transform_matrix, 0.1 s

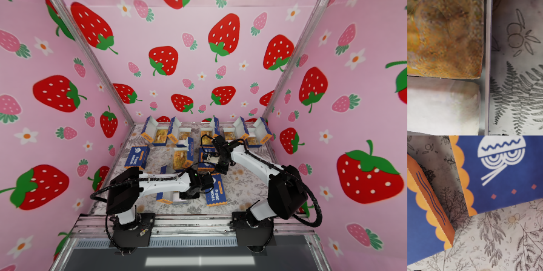R 258 -155 112, 15 8 -99, 96 -26 12, 74. L 116 35 52, 6 20 -98, 6 -98 -20, 31. Camera -73 -51 800, 64 -1 -77, -1 -100 0
right matrix: 0.251 0.957 0.146 0.258 0.962 -0.264 0.077 -0.155 0.112 0.121 -0.986 0.112; gripper: 0.074
left matrix: 0.996 0.058 0.064 0.116 0.044 -0.979 0.200 0.035 0.074 -0.197 -0.978 0.052; gripper: 0.031

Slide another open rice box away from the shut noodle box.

right matrix: 0.251 0.957 0.146 0.258 0.962 -0.264 0.076 -0.155 0.111 0.122 -0.986 0.112
left matrix: 0.996 0.059 0.070 0.118 0.046 -0.983 0.175 0.029 0.079 -0.171 -0.982 0.052; gripper: 0.030
